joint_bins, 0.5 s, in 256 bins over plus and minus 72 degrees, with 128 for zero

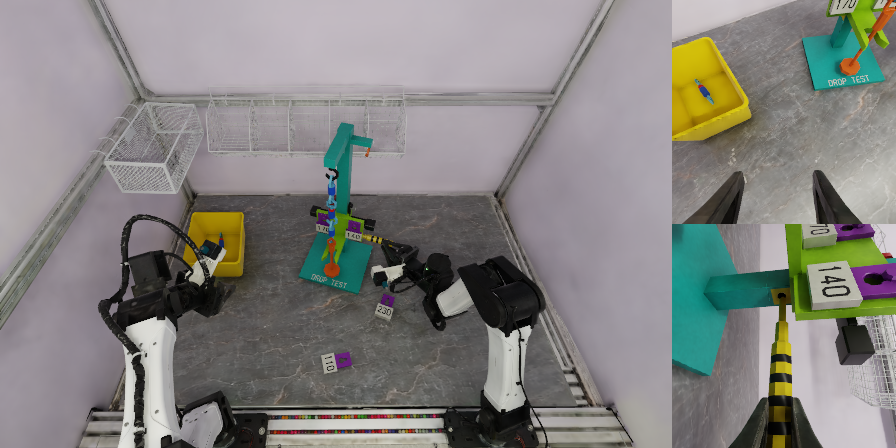R joints 17 121 41 76 -22 -86, 448 -103 103, 78 62 -5, 10 -4 99, 17. L joints 22 58 53 -50 32 39, 268 316 204, 64 -30 -70, -44 -90 -2, 53. Camera -102 56 877, 63 -1 -77, -1 -100 1

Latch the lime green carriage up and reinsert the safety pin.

128 127 127 128 128 128 8 128 128 128 128 128 128 143
